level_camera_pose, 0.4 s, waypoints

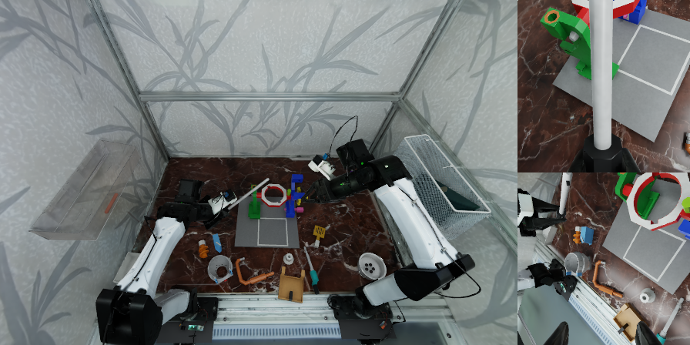R 163 568 366, -67 74 9, 70 59 40, 50. L -128 702 393, 51 75 42, 47 16 -87, 22. Camera 894, 0 77 64, 100 0 0
R541642341433574509570559540050 L468676348551575542547516413022

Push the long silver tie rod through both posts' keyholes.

R532645338439579495576560526050 L484668353568562539516540410000
